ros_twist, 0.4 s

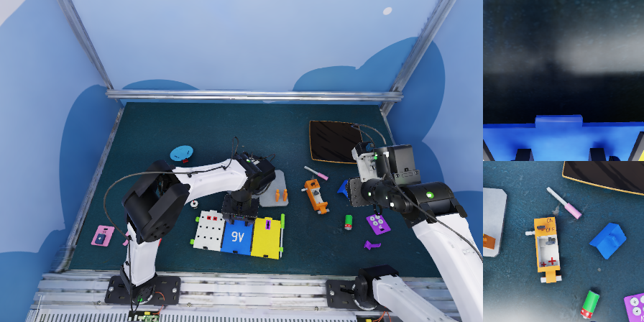R 232 -260 219, 56 10 -82, 17 -99 0, 23. L 198 42 47, -17 3 -98, -12 -99 -1, 50. Camera -123 27 847, 57 2 -82, 2 -100 0

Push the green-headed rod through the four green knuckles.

right_twist: {linear: {x: 0.000, y: 0.000, z: 0.000}, angular: {x: 0.00, y: 0.00, z: 0.00}}
right_gripper: {position: 0.024}
left_twist: {linear: {x: -0.001, y: -0.001, z: 0.004}, angular: {x: 0.00, y: -0.01, z: 0.00}}
left_gripper: {position: 0.034}
